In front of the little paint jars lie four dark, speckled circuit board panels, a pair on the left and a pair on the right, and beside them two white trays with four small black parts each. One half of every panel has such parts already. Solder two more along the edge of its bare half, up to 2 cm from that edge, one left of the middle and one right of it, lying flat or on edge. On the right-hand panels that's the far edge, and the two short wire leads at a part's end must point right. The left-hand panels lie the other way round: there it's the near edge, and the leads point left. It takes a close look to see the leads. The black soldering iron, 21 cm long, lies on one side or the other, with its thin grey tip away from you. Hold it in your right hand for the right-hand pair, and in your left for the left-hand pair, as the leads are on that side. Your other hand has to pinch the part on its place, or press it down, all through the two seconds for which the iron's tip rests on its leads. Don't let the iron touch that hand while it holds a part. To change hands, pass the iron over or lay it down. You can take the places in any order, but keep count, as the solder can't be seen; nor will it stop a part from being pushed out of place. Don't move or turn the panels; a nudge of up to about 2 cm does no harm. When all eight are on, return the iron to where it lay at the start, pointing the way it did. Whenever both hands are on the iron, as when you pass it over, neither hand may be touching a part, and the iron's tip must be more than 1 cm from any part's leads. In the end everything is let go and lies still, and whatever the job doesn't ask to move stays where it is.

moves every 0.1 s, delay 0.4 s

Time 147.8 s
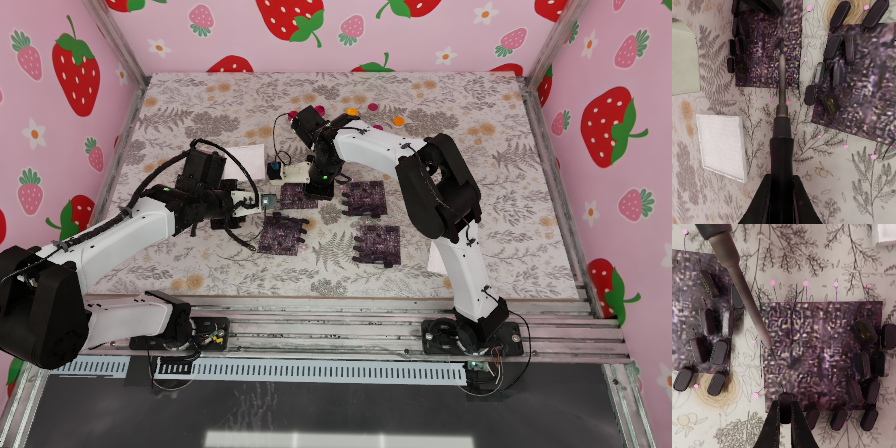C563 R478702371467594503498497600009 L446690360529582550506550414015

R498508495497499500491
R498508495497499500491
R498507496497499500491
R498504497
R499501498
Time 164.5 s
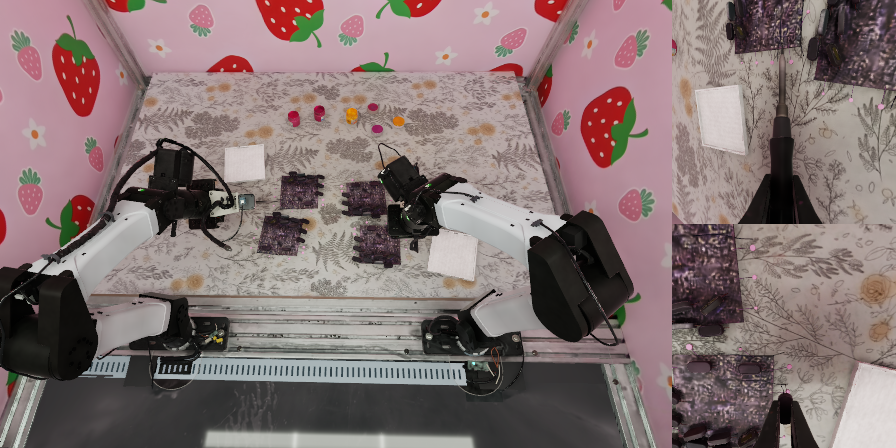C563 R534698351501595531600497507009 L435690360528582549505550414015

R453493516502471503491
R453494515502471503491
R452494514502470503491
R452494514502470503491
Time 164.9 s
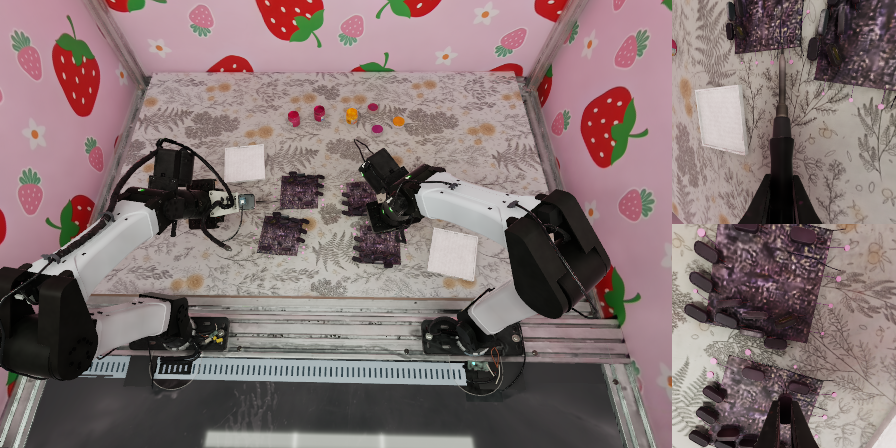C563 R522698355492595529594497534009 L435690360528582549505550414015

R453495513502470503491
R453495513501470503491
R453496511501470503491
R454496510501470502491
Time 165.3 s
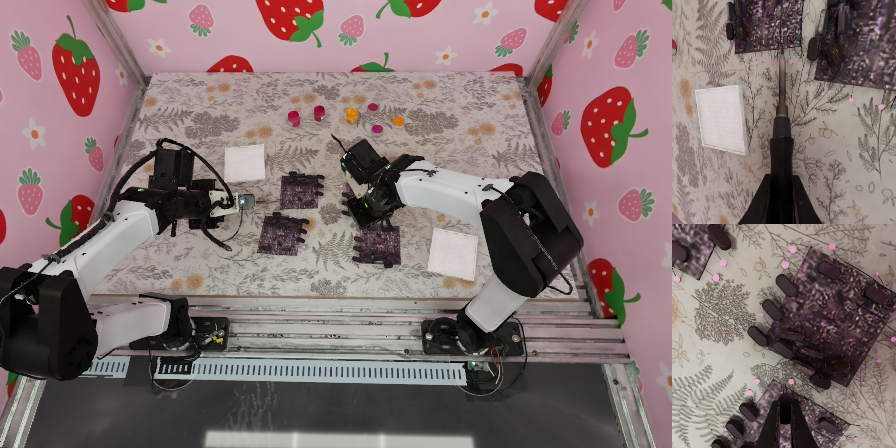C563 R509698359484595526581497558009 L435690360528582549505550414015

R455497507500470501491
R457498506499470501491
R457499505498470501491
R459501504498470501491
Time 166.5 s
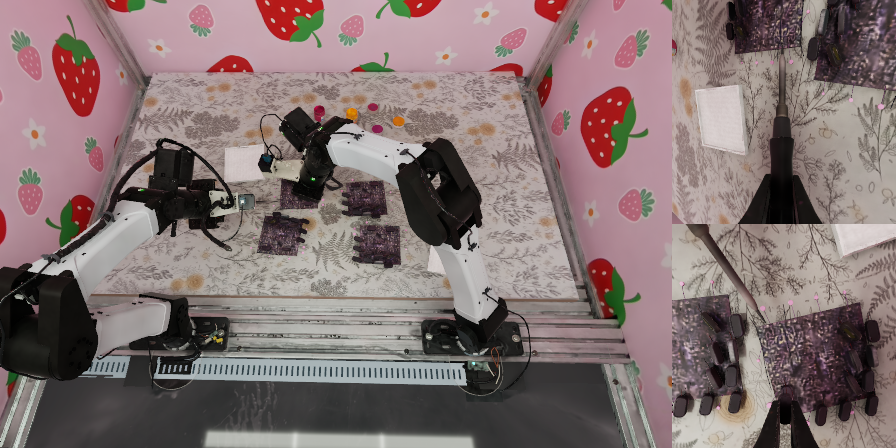C563 R472699370468594508515496599009 L435690360528582549505550414015

R486507495497491500491
R488506495497492501491
R491508495497494501491
R493509494497496501491
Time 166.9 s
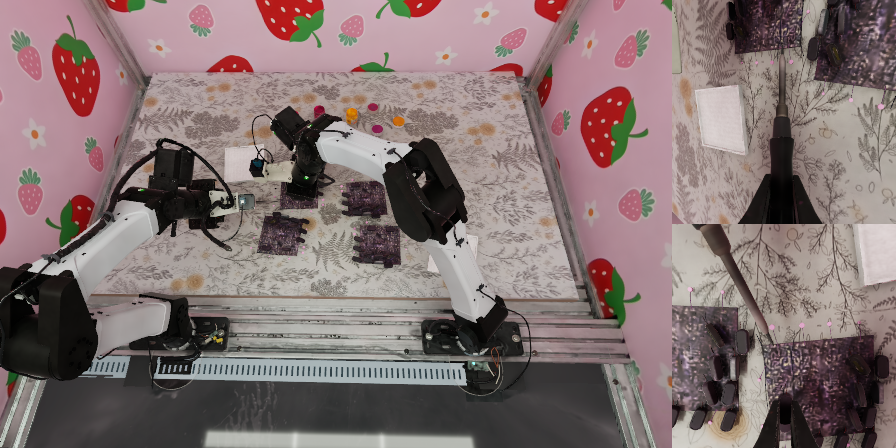C563 R469701370468595505504496600009 L435690360528582549505550414015

R494509495497497501491
R494508495497497501491
R494508495497498501491
R494508495497498501491
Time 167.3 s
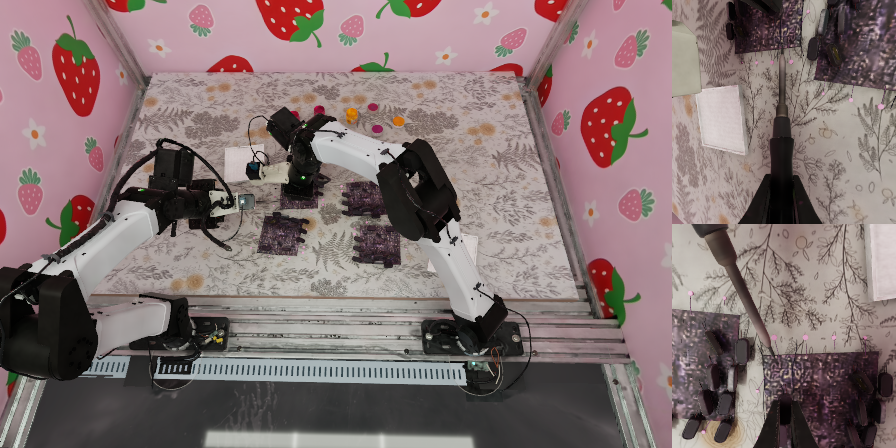C563 R467702370469595503500497600009 L435690360528582549505550414015

R494507495497498501491
R494507495497498501491
R494507495497498501491
R494505496498498501491
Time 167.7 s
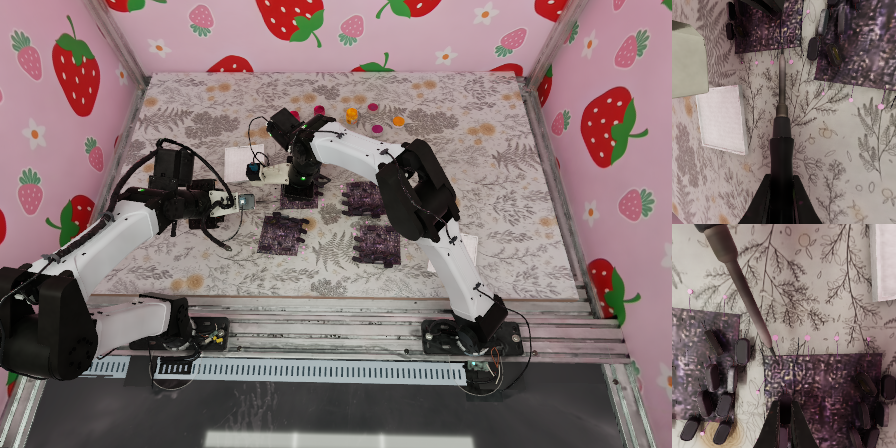C563 R467703370469595503499497600009 L435690360528582549505550414015

R494501498
R495496500
R497495502
R500497502
R501499501
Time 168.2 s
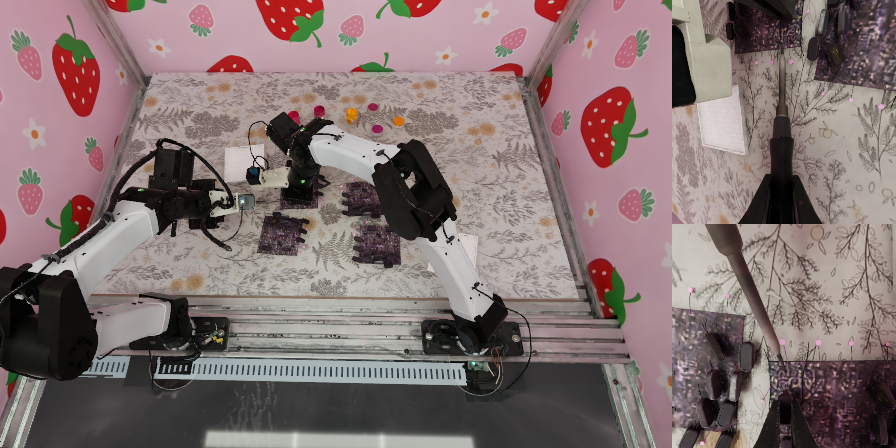C563 R467706368469595499497500600009 L435690360528582549505550414015

hold
hold
R501503500 L502502500
R501506500 L503504501
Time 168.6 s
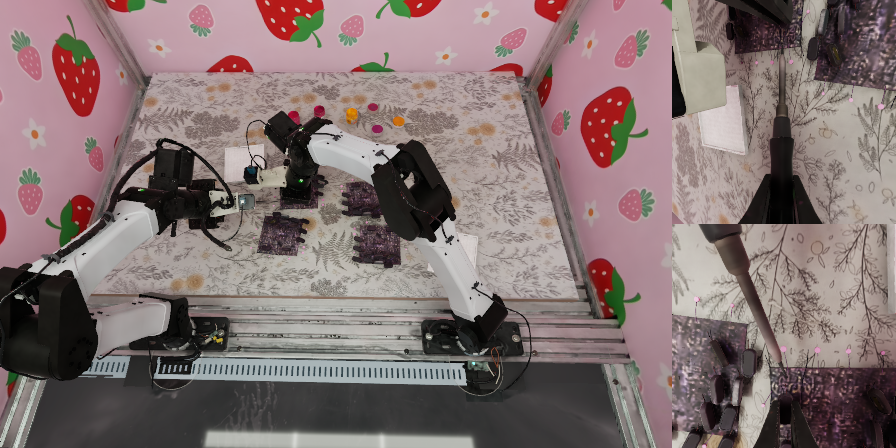C563 R465704369467595500497499600009 L435690360528582549505550414015

R501508500 L504507501
R501510500 L505508501
R502510499 L505508501
R503512498 L506507502
R504514498 L506507502
R504515497 L506507502
R504515497 L505507501
R505514497 L504506501
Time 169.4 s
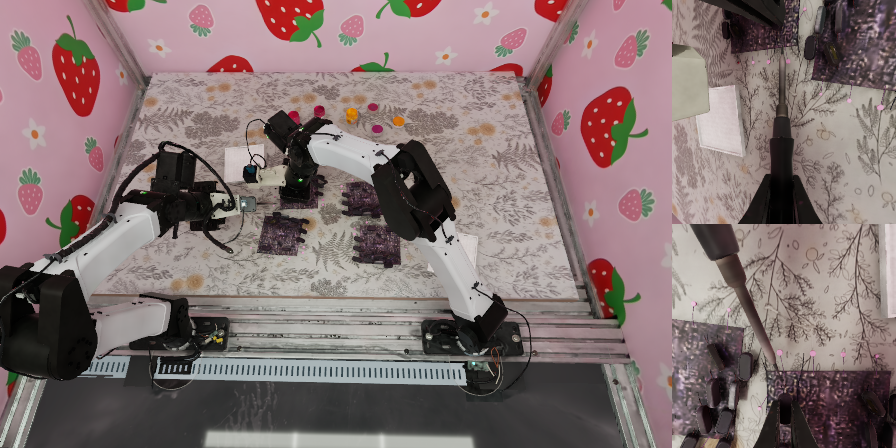C563 R465704370466594501497498600009 L435691360528582550505551414015

R505512497 L504505501
R505511497 L504504501
R504511497 L504504501
R504510497 L503504501
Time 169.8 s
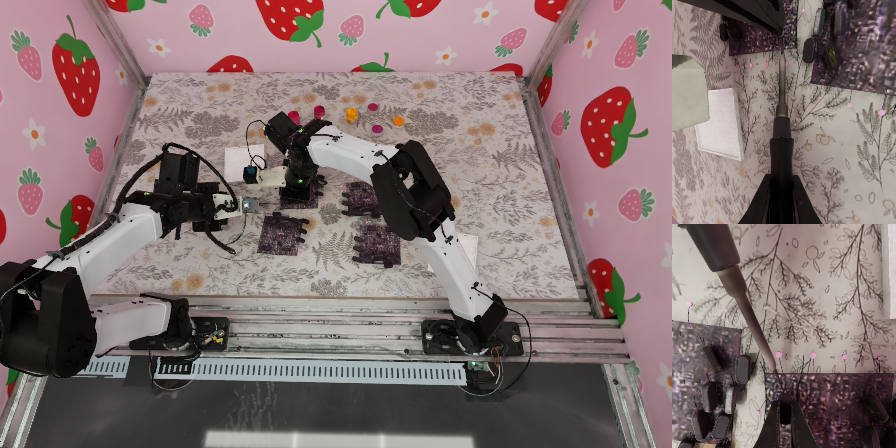C563 R464705370466594501497498600009 L436692360528582550505551414015

R504509497 L503504501
R502506498 L502503500
R502504499 L501502500
R502504499
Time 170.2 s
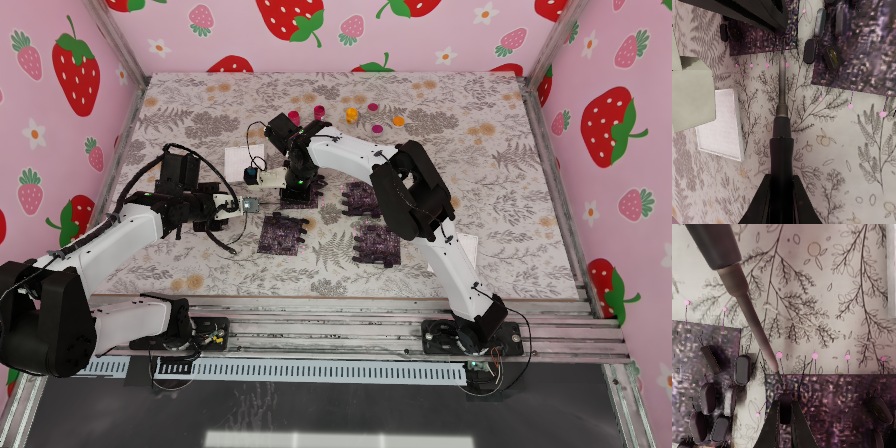C563 R465707369467594501497498600009 L437692360528582550505551414015

R502504499
R502504499
R502504499
R502503499
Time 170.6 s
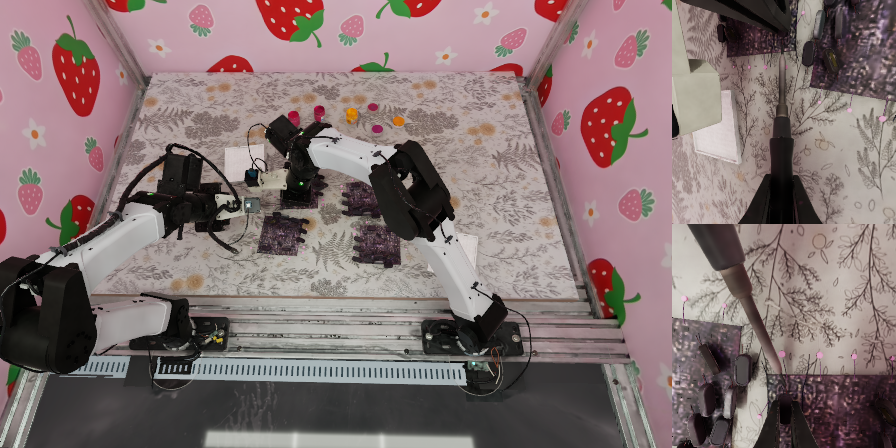C563 R465707369467594500497499600009 L437693360528582550506550414015

R502504499
R502504499
R502504499
R502504498
R501503498
R502504499
R502504499
R502503499
R502504499
R502504499
R502504499
R502503499
R502504499
R502503499
R502504498
R501503498
R502503498
R502504499
R502504499
R502503499499501499518 L500498500
R502503499499501499518 L499497500
R502501499499501499515 L497493500
L495490500
R502497500 L494485501
R502495500 L492481501
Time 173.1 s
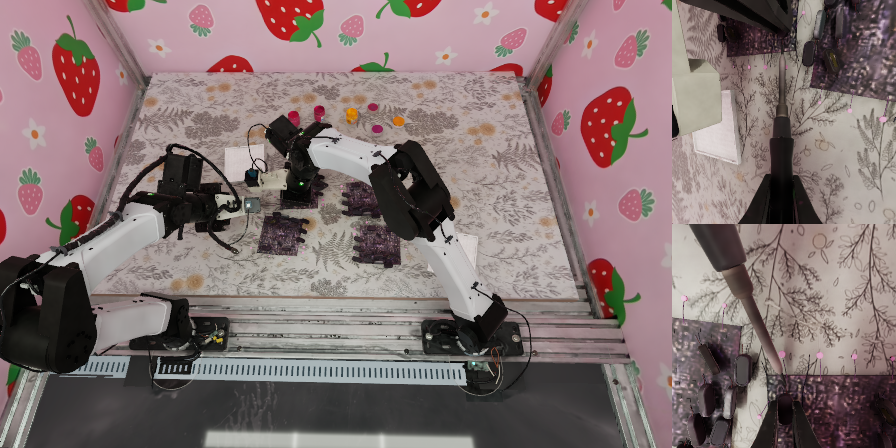C563 R465708369467594500497499600025 L437693360528582550506550414015

R501489500 L490479501
R501483499 L491477502
R501473499 L495481502502502498490
R500463501 L499484502502502498490
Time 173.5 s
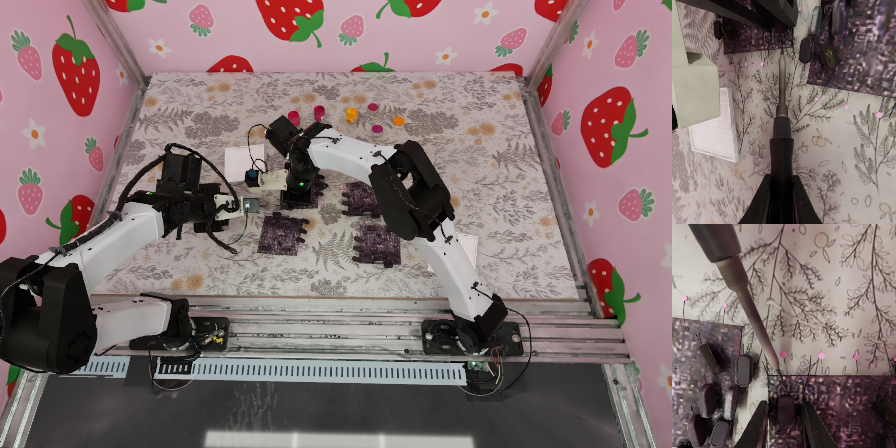C563 R465708369467594500497499600026 L435693359527583548506548413015

R504456503501506502500 L502475502501501497490
R511452503501511503500 L502463503501498496490
R525456501501516504514 L511453507501494494490
R535456503503520505514 L519452506500491491490
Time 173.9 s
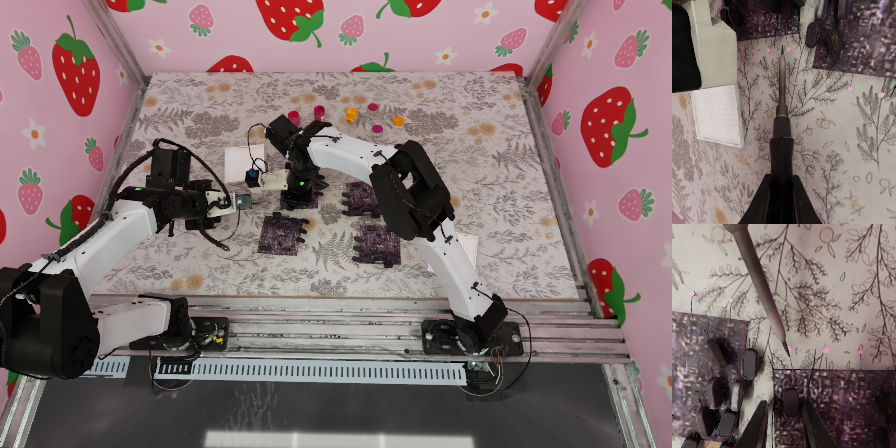C563 R466705368469595498497501600026 L433690359526584548506548413015

R542462508504522507507 L531466504497488490490
R540468514506523508500 L535479504495485490490
R538474516507523508500 L537491506494483491490
R536477516508522508500 L536496510495481491490
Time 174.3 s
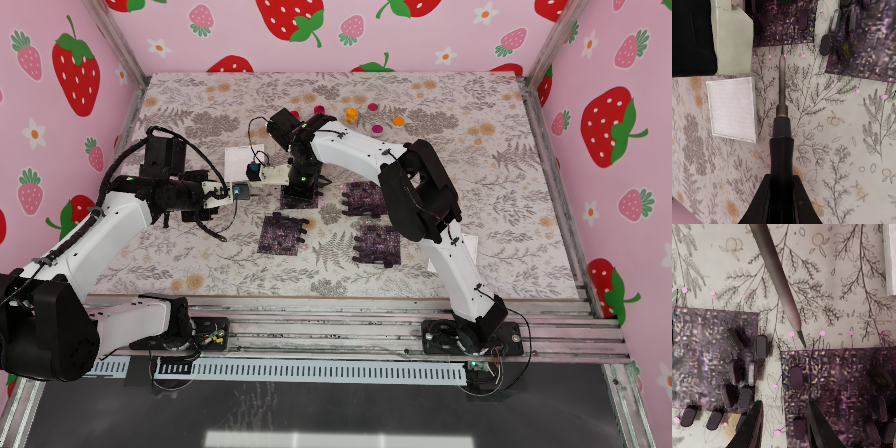C563 R472699365469595499506504600039 L435680362528582550510549413015

R535477516509522508500 L536495514497479490490
R536477517509522508500 L537492518500479489490
R536476517510523508500 L539489521502479489490
R536477518510523508500 L540489523503479488490
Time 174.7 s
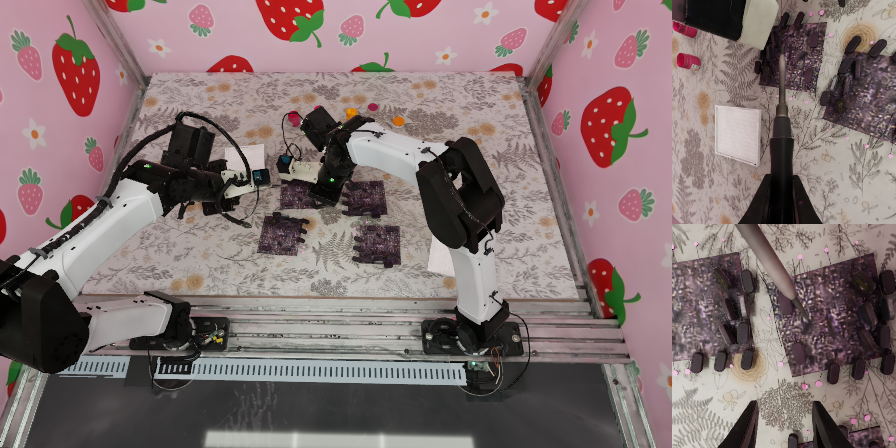C563 R487697366467594505527504596039 L449678361530584545520541411015

R537478517510523507500 L542489523503479488490
R538479517510522507500 L542489523503479487490
R539480517510522506500 L543489523503480487490
R540480516510522506500 L543489523504480487490
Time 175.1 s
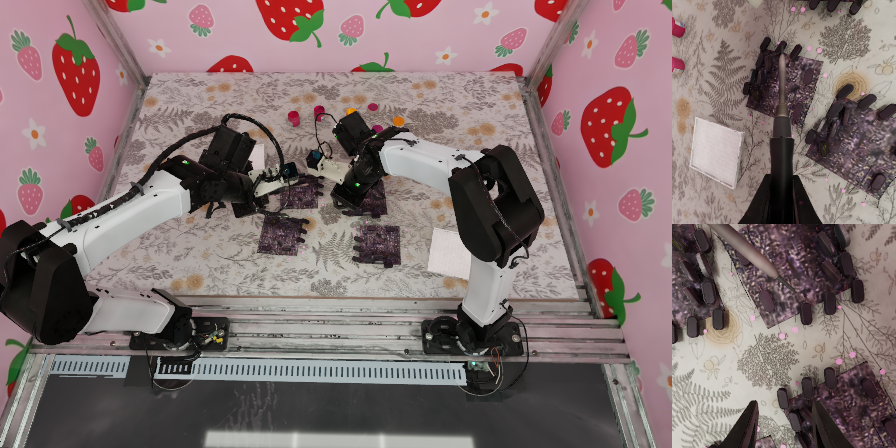C563 R501697366466593515547503588039 L461681362528585545535535413015

R540480516510522505500 L543489522504480487490
R540481516510522505500 L544490521504480487490
R541481516510522505500 L544490522504481487490
R541482515510522504500 L544490522505481487490
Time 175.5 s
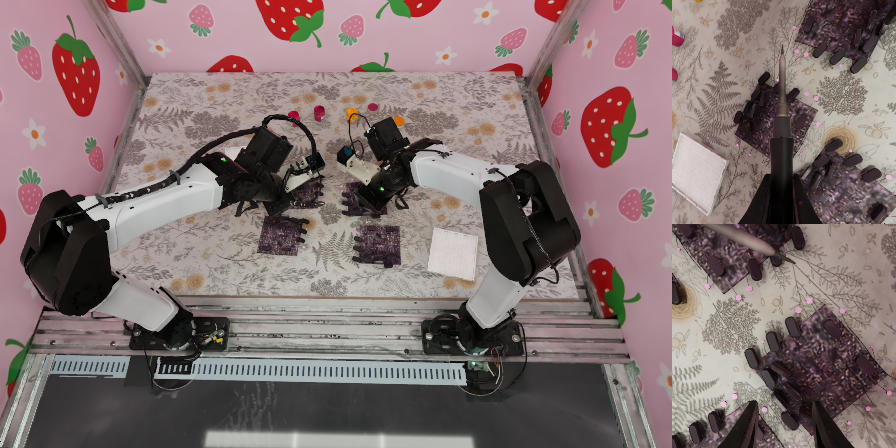C563 R515696367467591525564502577039 L475683366528583548550530419015

R542483515511522504500 L544490522505481487490
R542483515511522503500 L544490521505481487490
R544483514511522503500 L544490521505481487490
R544482515511522502500 L543491521505481487490
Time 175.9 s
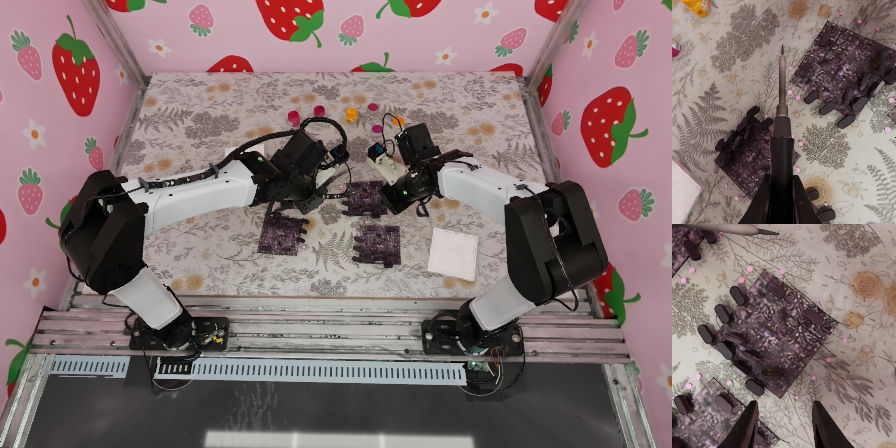C563 R529696368471590534578501562039 L489685369528581551563525427015

R545483514511522502500 L543492520505481487490
R545483514511522502500 L542493520505481487490
R545484513511522501500 L542493519505481488490
R545484513511521501500 L542493519506481488490
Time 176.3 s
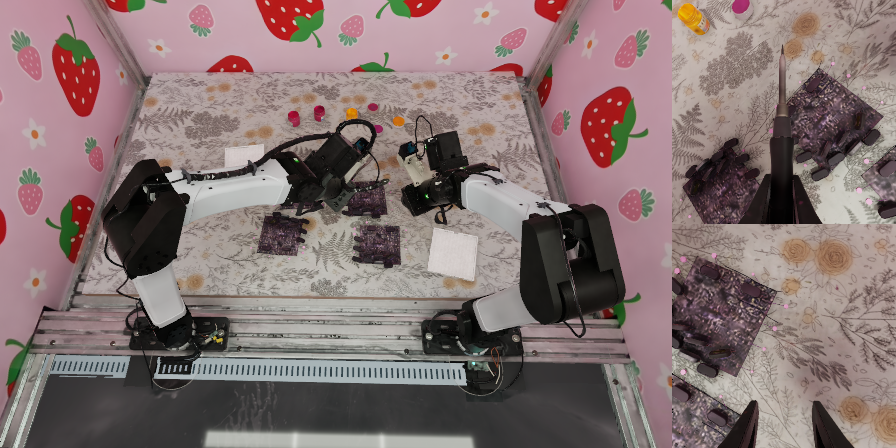C563 R543696369478588543590501544039 L503686372528578556575519437015

R546483513512521500500 L541494518506482489490
R547483513512521499500 L538497517505482490490
R547483513512521499500 L536499516505482491490
R548483514512521499500 L535502516505481491490
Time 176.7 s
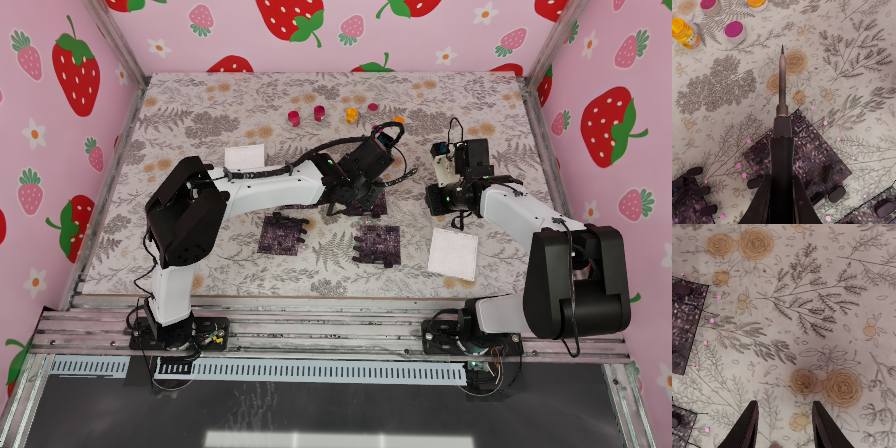C563 R557697369487586550597500524039 L518687375527574561585511448015

R549483513511521498500 L533507514504483493490
R549482513511520498500 L531512513504485495490
R534482512510514497500 L521519511503489498490
R521484510509508497500 L511523509503491500490
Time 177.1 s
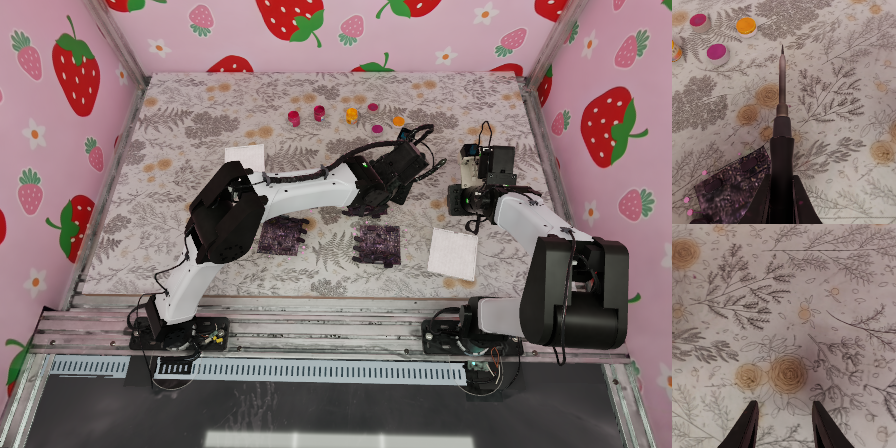C563 R571697369497584555600500504039 L533689379526569567592504460015

R510486509507504498500 L503522507502494501490
R507486508506503498500 L500517507503495501490
R506485509506503498500 L501510507503496499490
R506485509506503498500 L502505507504496498490
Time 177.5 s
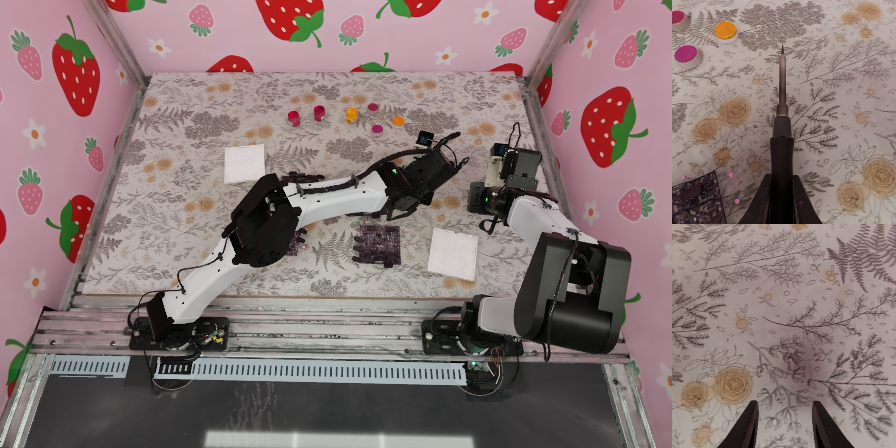C563 R582696370507581558599499489039 L543696380524567570595499469015

R506486508506503498500 L501505507504496498490
R505487507505502499500 L500508506504497499490
R504489506504501499500 L498508506503497500490
R503493504 L497511505503497501490
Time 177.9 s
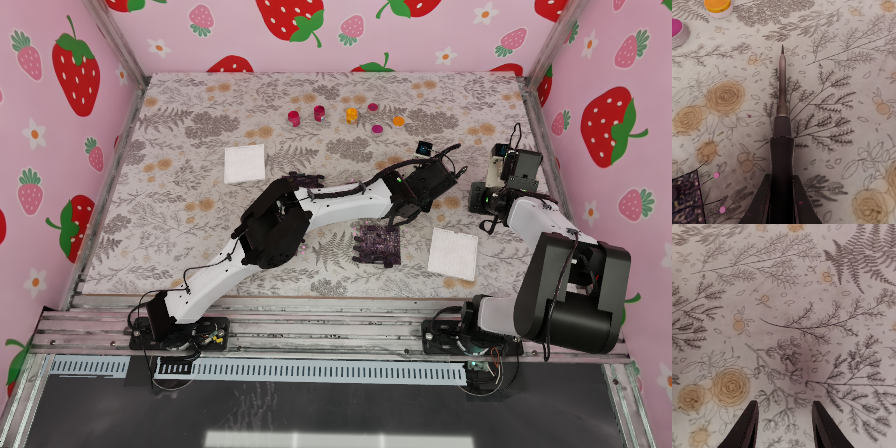C563 R583696371507581559599499489039 L543702381522568570595500470015

R502495503 L497511505503497501490
R501496503 L497509505503497501490
R501497502 L496509504503497502490
R500498501 L496509505503497502490
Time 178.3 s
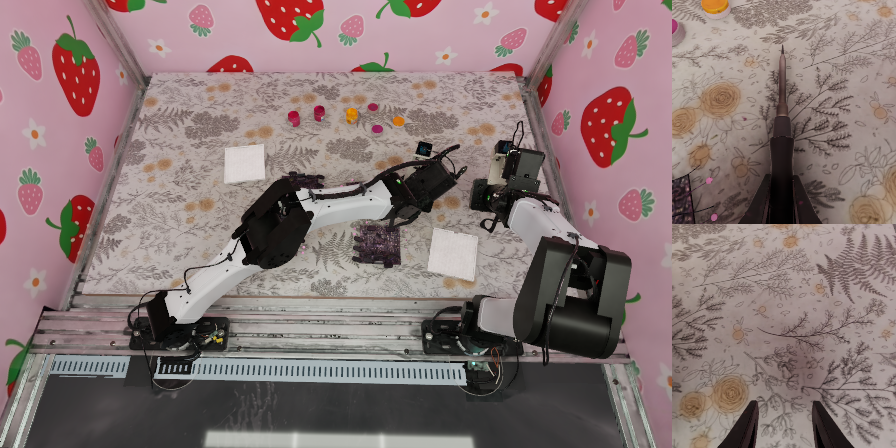C563 R583694372509578561599499487039 L544703381523567570596499470015

L496507504503497502490
L496507504503497502490
L496506504502497502490
L496506504502497501490
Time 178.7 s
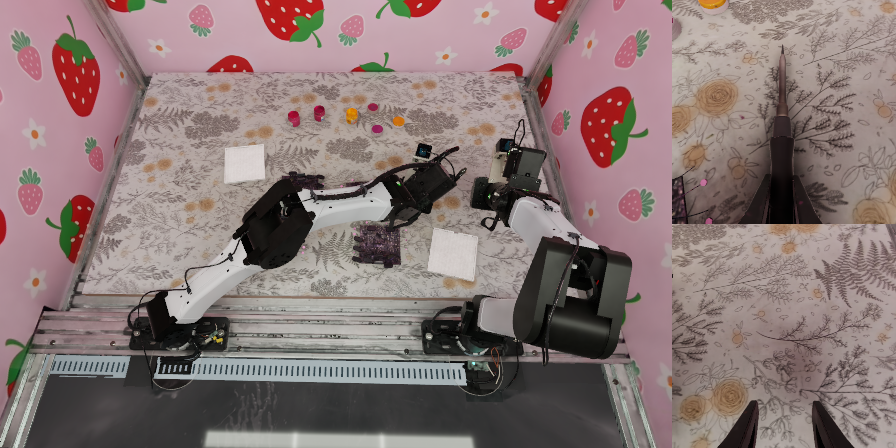C563 R584693372509578562599499487039 L544704381523567571596499471015

L497505504502497501490
L497504504502497501490
L497504503502498501490
L498502503
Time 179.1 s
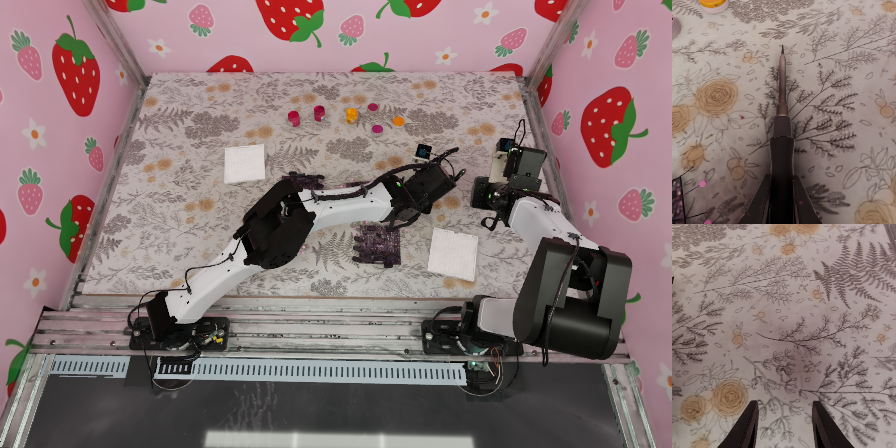C563 R584693373509578562599499487039 L544705381522567571596499471015

L498502502
L498502501
L499502500
hold
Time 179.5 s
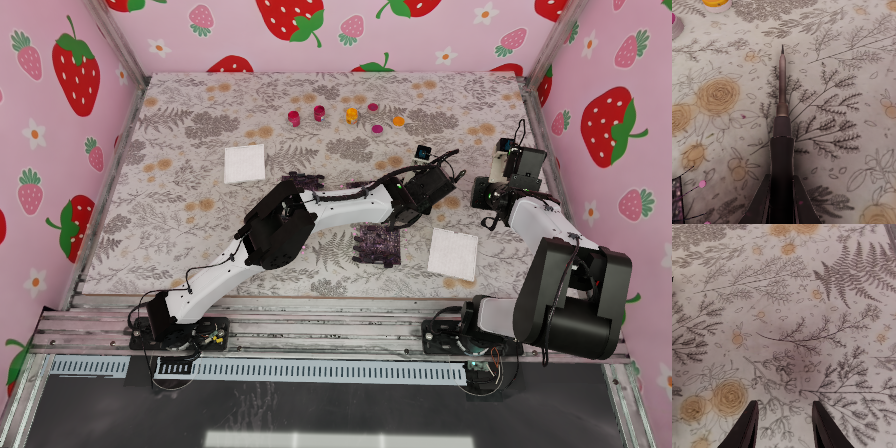C563 R584693373509578562599499487039 L544705382521566572596500472015

L499502500
hold
hold
hold
L500502499
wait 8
L500501499500500501522
L499501499500500501522
L499501499500500501518
hold
hold
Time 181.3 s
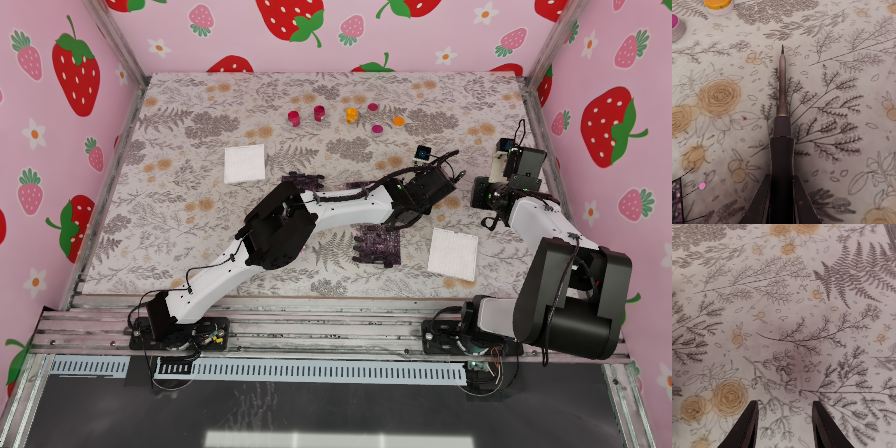C563 R584693373509578562599499487039 L544705382521565573596500473018

hold
L500495500
L499491500
L500483500
L500475500
L501466500
L503457502
L496453499500500496500
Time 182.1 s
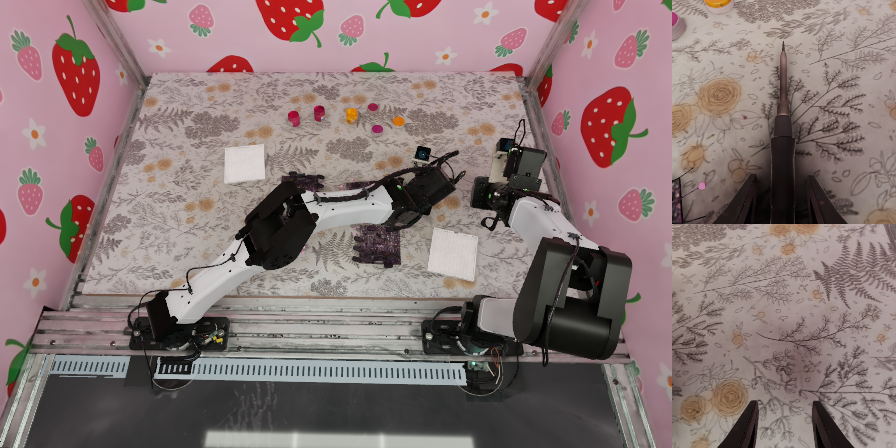C563 R584693373509578562599499487039 L543706382520566573596501473035

L487452496499500496500
R490501503501501500500 L476454491498500496500
R479502506502502500500 L470452491498500495500
R469502509504503500500 L467454493499499493500
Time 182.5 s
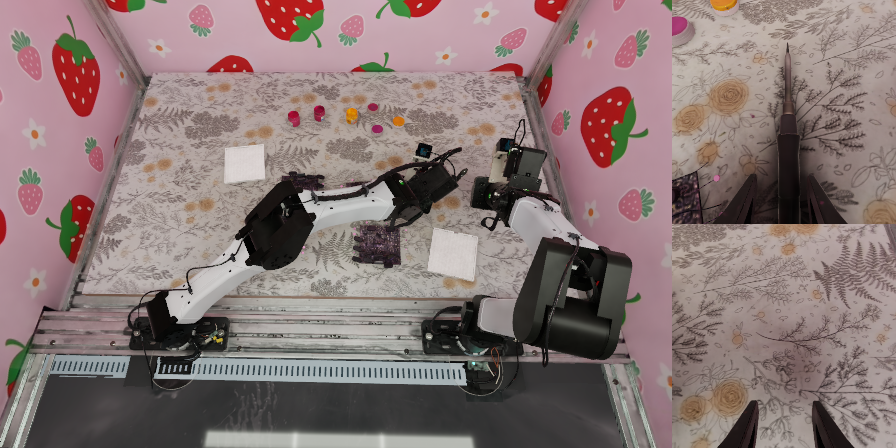C563 R584693373509578562599499487039 L542702381517568571596504473035

R467503511505505500500 L468458496499499492500
R469506510505508499500 L469463496499499492500
R471510509504510499500 L471466495499500491500
R472511508504510499500 L472467494499500491500
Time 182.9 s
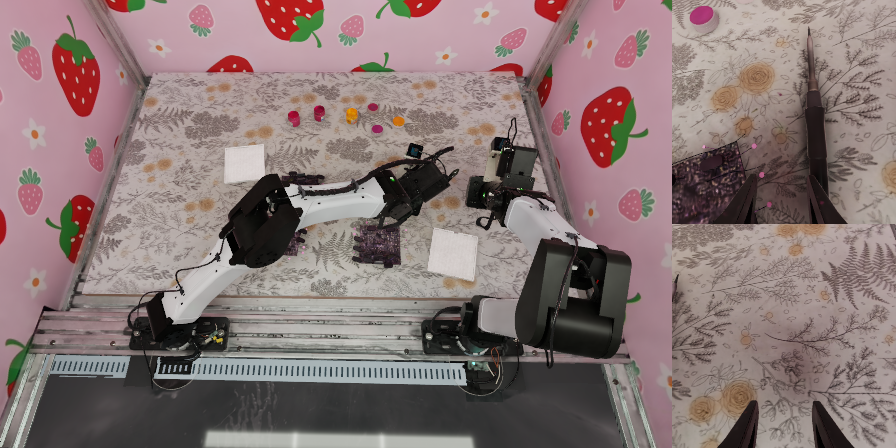C563 R577692374508577564599498489039 L531699376514573567596508472035

R474509509505511499500 L472467494499500491500
R474507511507511499500 L472466495500500491500
R473505513508510499500 L471468495500500492500
R472503516509510499500 L471470494499500493500
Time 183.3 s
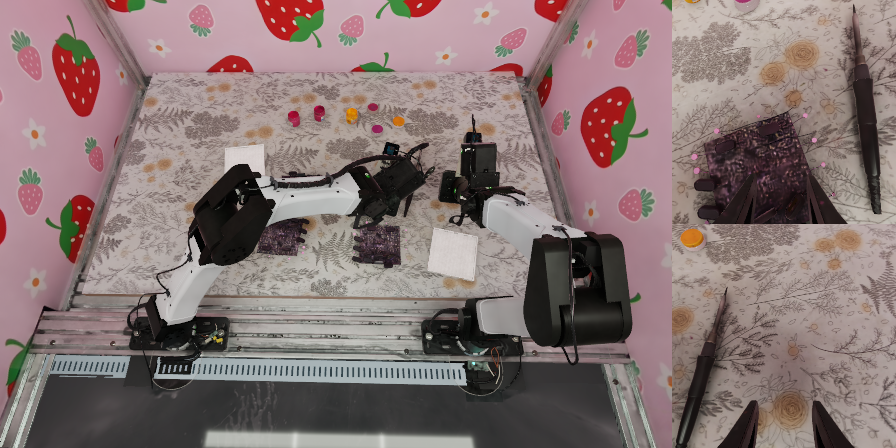C563 R564693378510574566599498487039 L518697372512577563596508473035

R472501518509510499500 L471471494499501493500
R475505516509510500500 L472473494499501494500
R481509513508509500500 L475475495500501494500
R488511510506509500500 L481476497500501494500
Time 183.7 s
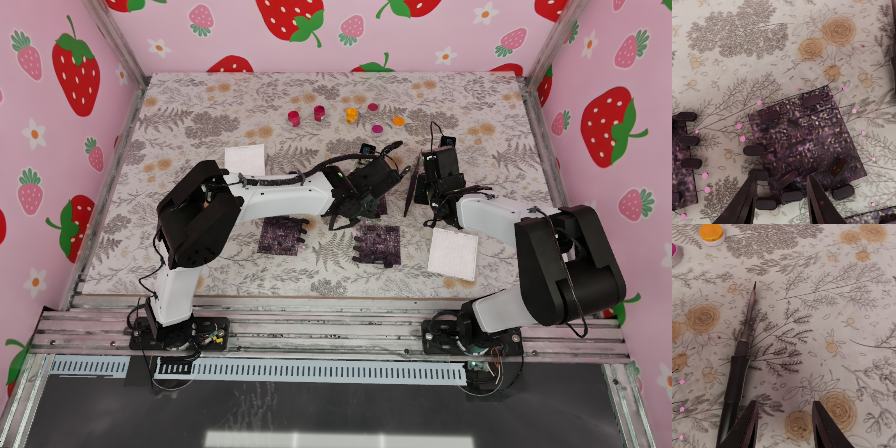C563 R553696379514572568599497483039 L506694369511579560596506474035

R495507508505507499500 L490478498501502494500
R499501507505506500500 L492479499501502495500
R502499505504504500500 L493480499502502495500
R502500503503503499500 L491480499502501495500
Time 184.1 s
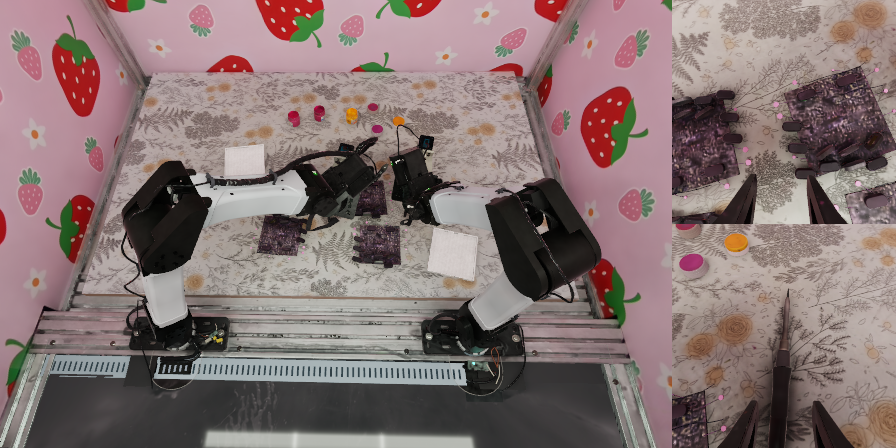C563 R544699383518569571598497478039 L496692366511582557597504474035

R502502502502502499500 L491479500502501495500
R502502502 L493478501502501495500
R501503501 L494479501502501495500
R501503500 L493481500502501495500
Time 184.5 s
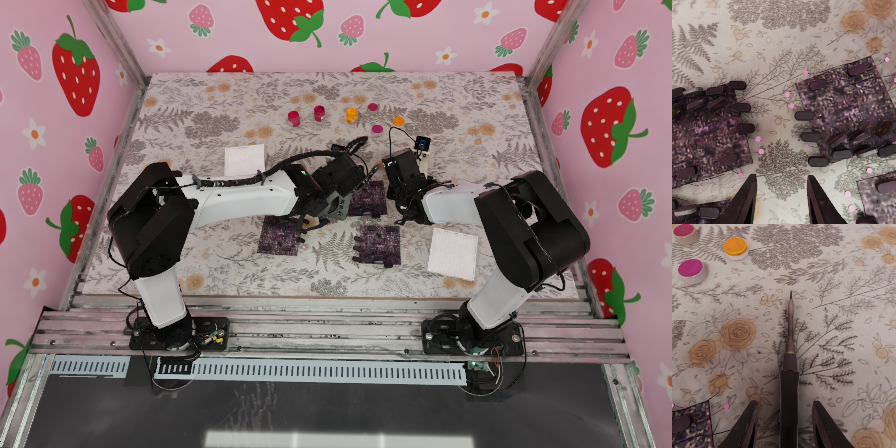C563 R544699384520567572597498475039 L492692365512583555596504473035

R501502499 L493482500502501495500
L496481501503501495500
R500502499 L500480503503500495500
R500502498 L502480503503501495500
